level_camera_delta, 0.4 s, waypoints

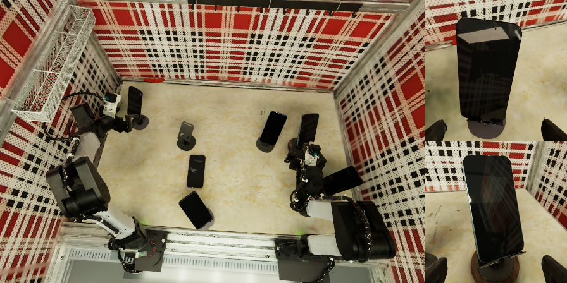R 382 805 342, 27 20 94, 96 -6 -26, 94. L -352 773 490, 40 51 76, 90 -6 -43, 93. Camera 915, 1 91 42, 100 -1 0

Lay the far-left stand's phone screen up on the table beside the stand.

R500500500 L495478515514511499501
